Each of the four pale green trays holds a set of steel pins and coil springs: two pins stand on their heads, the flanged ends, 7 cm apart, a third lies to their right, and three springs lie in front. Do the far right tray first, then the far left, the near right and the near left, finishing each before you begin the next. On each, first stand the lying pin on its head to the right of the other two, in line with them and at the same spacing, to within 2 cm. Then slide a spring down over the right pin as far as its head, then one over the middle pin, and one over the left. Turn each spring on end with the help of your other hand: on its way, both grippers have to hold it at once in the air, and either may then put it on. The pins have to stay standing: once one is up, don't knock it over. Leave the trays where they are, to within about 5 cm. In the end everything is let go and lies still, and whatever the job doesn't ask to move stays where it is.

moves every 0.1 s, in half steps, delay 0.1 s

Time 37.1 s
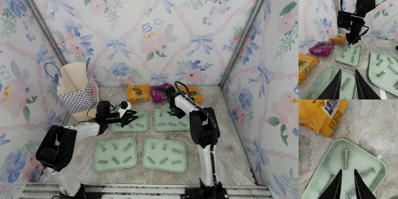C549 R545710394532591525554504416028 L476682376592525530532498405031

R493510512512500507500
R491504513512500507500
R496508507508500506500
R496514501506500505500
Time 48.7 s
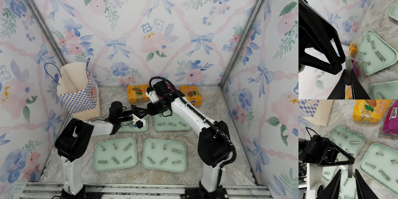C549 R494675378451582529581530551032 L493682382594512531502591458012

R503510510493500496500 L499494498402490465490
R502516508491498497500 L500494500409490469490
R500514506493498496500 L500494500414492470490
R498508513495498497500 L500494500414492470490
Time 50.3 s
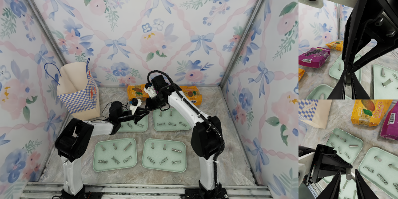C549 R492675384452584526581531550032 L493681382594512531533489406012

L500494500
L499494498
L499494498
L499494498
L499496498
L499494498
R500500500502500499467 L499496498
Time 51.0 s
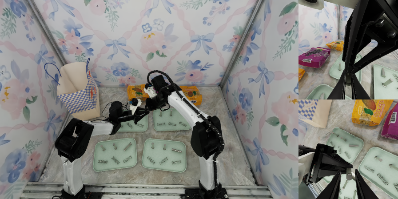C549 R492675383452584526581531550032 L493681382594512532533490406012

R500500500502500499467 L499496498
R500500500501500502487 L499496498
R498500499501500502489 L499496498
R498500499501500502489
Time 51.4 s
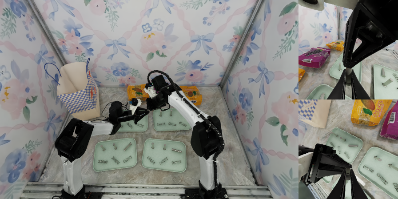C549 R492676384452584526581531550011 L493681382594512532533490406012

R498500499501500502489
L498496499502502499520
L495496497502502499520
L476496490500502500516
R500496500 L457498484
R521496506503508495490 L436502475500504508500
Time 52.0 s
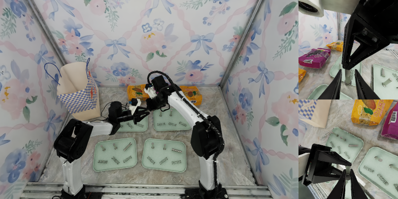C549 R492676384452584526581531550011 L492680381594511532533491406030

R543498512503514491490 L419504474501504516500
R571502520505518488490 L432506475501504523500
R592498529507520488490 L448516472499506523500
R593490531511518488490 L465530475494508523500
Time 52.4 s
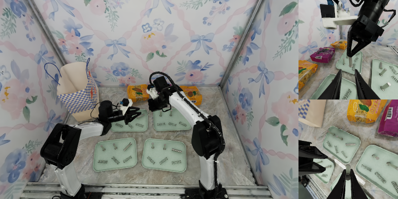C549 R497679385456586526584530546011 L480676379593515534535499406030

R591486531513516488490 L479544479487508519500
R588488528512512486490 L490544482485508513500
R588490528511512486490 L493534490487504506500
R592492529510512484490 L496522493489504503500
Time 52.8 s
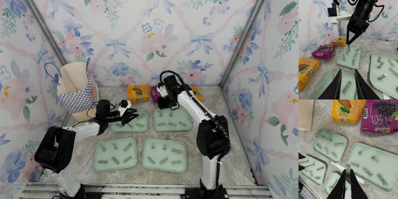C549 R511680390462587532589525538011 L477678376592522532533502405030

R596494528510512484490 L498518494490504501500
R591492525510512484490 L496518495490502501500
R593492524510512484490 L497512497492502500500
R593492524510512484490 L499510498
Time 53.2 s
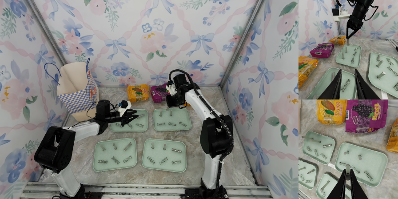C549 R525682394468588536593521531011 L477679376592524531532500405030

R591492525510510484490 L502508499
R587508524509512483490 L502506501
R582524523509512483490 L501504502
R573534520507510483490 L501504502
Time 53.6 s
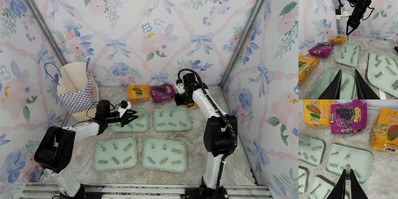C549 R538683398475588540596515525011 L476680375592524530531498405030

R553544516507510483490 L501504504
R534546515510510484490 L501504504
R521550513508510485490 L501504504
R514538512509510487490
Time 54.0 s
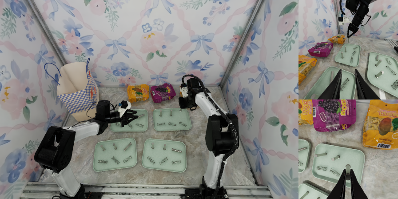C549 R546693398482589541597510520011 L476680375592525530531498405030

R510520518509510489490
R505516515509510489490 L501496502
R503518511507510489490
R502520508505510490490
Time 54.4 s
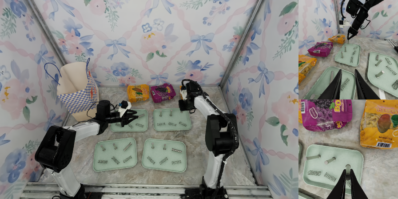C549 R547697400487588545598506517011 L476680375592525530531497405030

R504520505503510491490
R504516507503510491490
R504518507503510491490
R504520505502508491490
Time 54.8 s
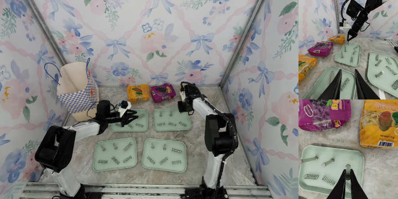C549 R547700400489588547599504515011 L476680375592525530531497405030

R503516503502506491490
R503512503500506494490
R502512501500504494490
R502510501498504494490
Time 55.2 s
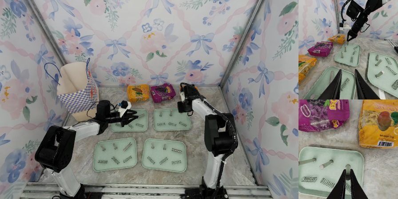C549 R547701400491587548599503513011 L476680375592525530531497405030

R502510499498504494490
R502510499498504494490
R502510499498502494490
R502510499
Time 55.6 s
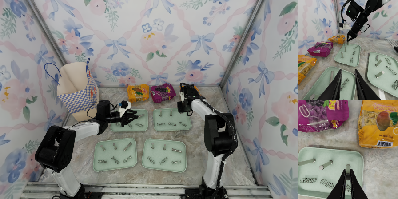C549 R547701400493587548599501512011 L476680375592525530531497405030

R502508499
R502506499
hold
hold
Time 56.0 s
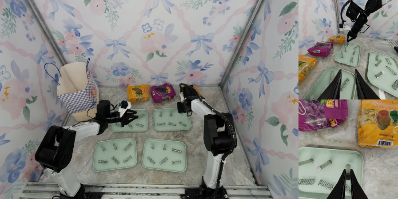C549 R547702400495588548599500512011 L476680375592525530531497405030

hold
R498506501
R498512501
R498512501
R500516500
R500516500
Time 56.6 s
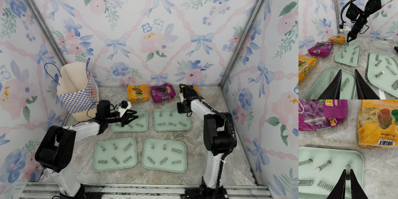C549 R547703400495588547599500512011 L476680375592525530531497405030

R498512501
R498514501
R499514502
R499510502
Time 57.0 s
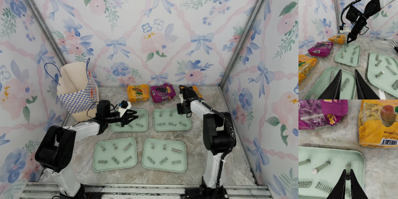C549 R547705400495588547599500512011 L476680375592525530531497405030

R500508500
R500502500501500502522
R500502500501500502522
R500500500501500502518
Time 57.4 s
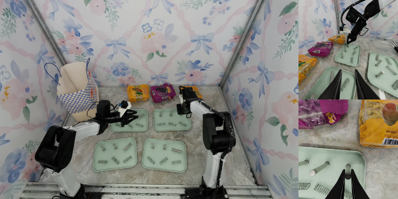C549 R547707400495588548599500512023 L476680375592525530531497405030

hold
hold
hold
hold
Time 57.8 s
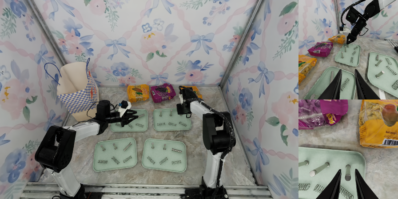C549 R547707401495588548599500512032 L476680375592525530531497405030

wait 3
R501478498 L500500500544512514500
R502456499 L500500500588522528500
R501436496498494499500 L500500500623532540500
R501412496502488499500 L500500500642536547500
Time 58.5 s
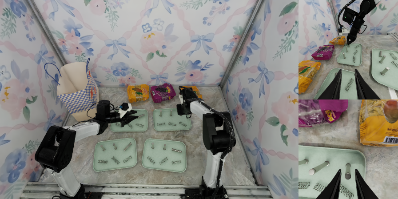C549 R547707399495589546599500512032 L476680376592524530525520405030

R501406483502472499500 L500502500651538551500
R502410466501458498500 L499502498655540551500
R506426450499448498500 L499502498656540553500
R507442441499442498500 L499504498656540553500
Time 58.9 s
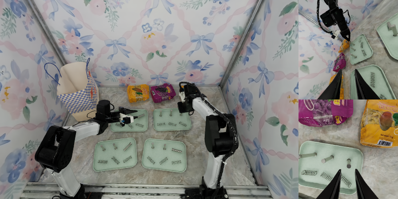C549 R548698397490589544597500522032 L476680376592524530498580440030

R503458434498438499500 L499504498614528539500
R500474425498436499500 L499504498570518525500
R497494421495436497500 L499504498535510512500
R498504423496436499500 L499506496517506507500
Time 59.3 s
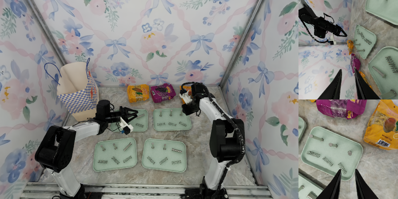C549 R550694389480590539589500546032 L476680376592524531478597491030

R494498445498452501500 L499506496507502504500
R494504460500454500500 L499506496
R491508469501458502500 L499506496
R493512471501458502500 L499506496
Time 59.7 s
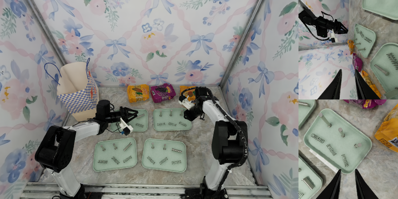C549 R550697382474591531576500565032 L476680376592524531475597498030

R495510476499468502500 L499506496
R494512481499476502500 L499506496
R492516486497480503500 L501506496
R493522485495484504500 L499506496
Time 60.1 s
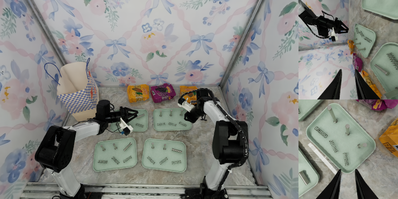C549 R551698380470591529567499574032 L476680376592524531475597498030

R495524489495486504500 L499506496
R495524489495486504500 L499504498
R495522491497486505500
R496518493497488505500
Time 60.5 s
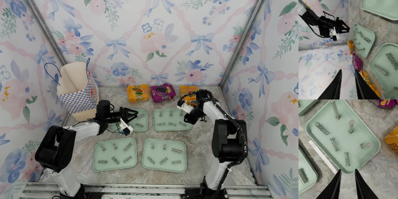C549 R550701379469592526563500577032 L476680376592524531475597498030

R496512493497492505500
R494506495497494505500
R494504495497494505500
R494504493497494505500
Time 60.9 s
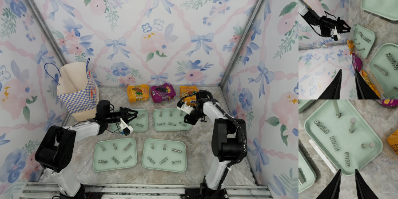C549 R550703379469592525562500579032 L476680376592525531475597497030

R494502493497494505500
R496502495
R498500494
R498500494
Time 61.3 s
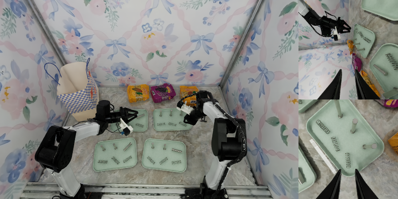C549 R550703379467591524560501580032 L476680376592525531475597497030

R499498496
hold
hold
hold
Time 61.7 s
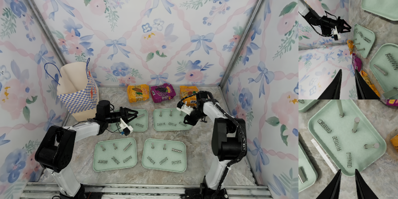C549 R550703378466591523559502580032 L476680376592525531475597497030

R501498504
R501498504
R501498504
R501498504
R502518506502496499500
R504536507502490499500
R505548509502488499500
R504538505502490499500
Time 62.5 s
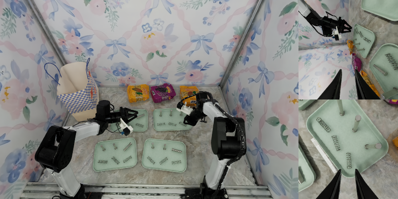C549 R550706379466591521558503582032 L476680376592525531475597496030

R501532502502492499500
R499528498502494501500
R499534496
R500536492
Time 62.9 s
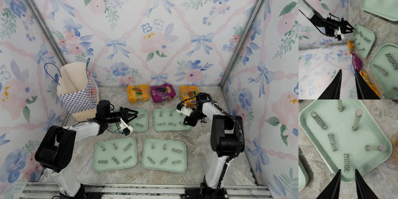C549 R550710380465591521555501584032 L476680376592525531475597496030

R500532494
R499528496500498500500
R499528496
R500528494
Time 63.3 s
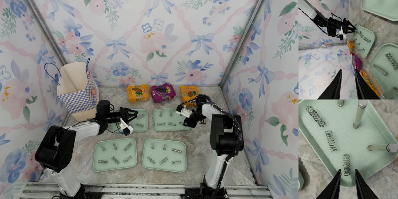C549 R550713380465591521554502584032 L476680376592525531475597496030

R500524492
R500518492
R500512494
R498512492
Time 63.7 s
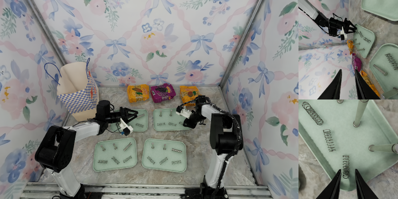C549 R550715380465591521554501584032 L476680376592525531475597496030

R500512492
R500512492
R500510492
R498506494
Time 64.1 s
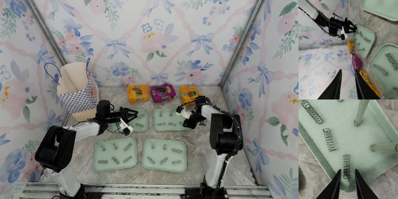C549 R550716379465591521554502584032 L476680376592525531475597496030

R499504498
hold
hold
hold
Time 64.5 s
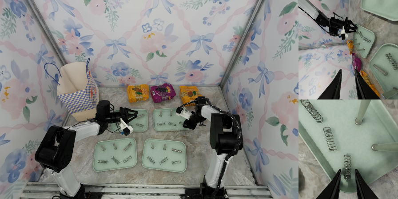C549 R550716379465591521554502584032 L476680376592525531475597496030

hold
R500500500500498500467
R500500500500498500467
R500500500500500500484
R500498500500500500484
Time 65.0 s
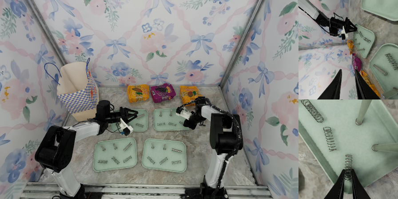C549 R550717379464591520553502585016 L476680376592525531475597496030

R500498500500500500484
R500472500
R500446500
R499416502501504502490
R497390505501506504490
R497378505504508505490
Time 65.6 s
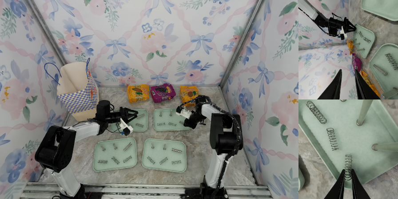C549 R550713378464592518553504585016 L476680376592525531475597496030

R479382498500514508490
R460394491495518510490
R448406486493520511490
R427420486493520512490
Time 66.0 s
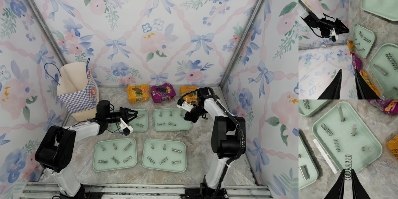C549 R548699380463590520558505581008 L476680376592525531475597496030

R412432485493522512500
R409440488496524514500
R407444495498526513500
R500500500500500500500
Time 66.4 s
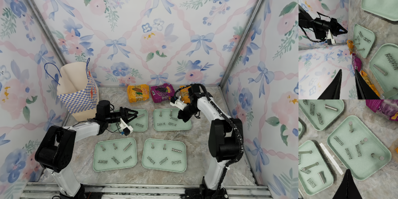C549 R536693377460590517563513576000 L476680376592525531475597496030

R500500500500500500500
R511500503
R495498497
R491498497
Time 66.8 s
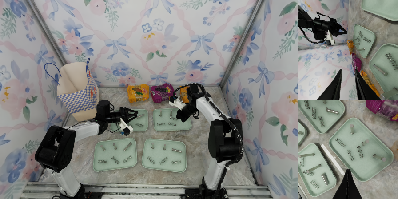C549 R535693377459590518564514575000 L476680376592525531475597496030

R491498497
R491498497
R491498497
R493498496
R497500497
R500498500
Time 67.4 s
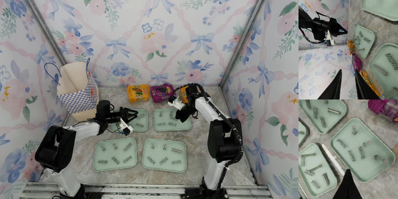C549 R534693377459590517563515576000 L476680376592525531475597496030

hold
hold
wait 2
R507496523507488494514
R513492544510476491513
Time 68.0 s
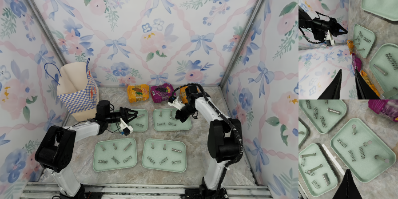C549 R534693377459590517564515576001 L476680376592525531475597496030

R517504564514468490523
R521520565513468488514
R523530549511472488508
R527528540509478489500
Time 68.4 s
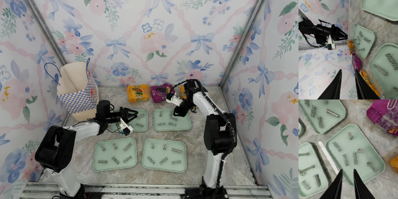C549 R533694385460590516553509584025 L476680376592525531475597496030

R523524529508482491507
R518522520508486493507
R516522512507488496500
R514522512507490496500
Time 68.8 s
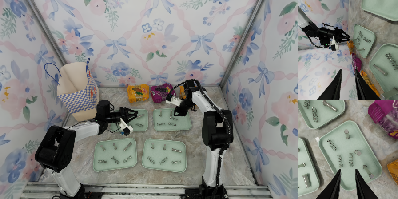C549 R535698389461591515546506588032 L476680376592525531475597496030

R516528510505492496500
R514534506503494497500
R516536504503494495500
R516532506503496495500
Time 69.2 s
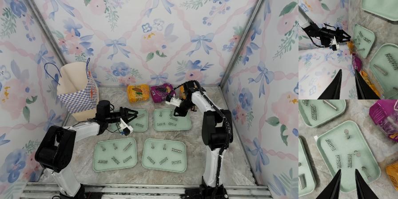C549 R535700389461591515543503590032 L476680376592525531475597496030

R515524508
R514518506
R514516504
R513516502
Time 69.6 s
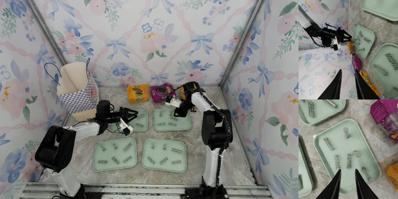C549 R535701390462591516542502591032 L476680376592525531475597496030

R513516502
R513514502
R509510502
R504504501
